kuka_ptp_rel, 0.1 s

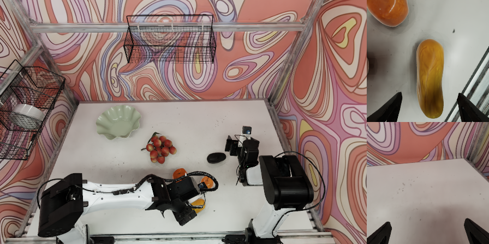R joints 1 99 26 54 4 3, 420 -313 88, 94 -6 -34, -8 -100 -3, 94. L joints -72 101 64 -32 0 -10, 124 -65 59, 11 -34 -93, -88 -47 7, 75. Camera -114 -57 883, 63 0 -78, -1 -100 -1

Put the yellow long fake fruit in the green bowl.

L: PTP_REL {A1 -0.03, A2 0.97, A3 -0.34, A4 1.70, A5 -0.08, A6 0.01}
L: GRIP(74.7)
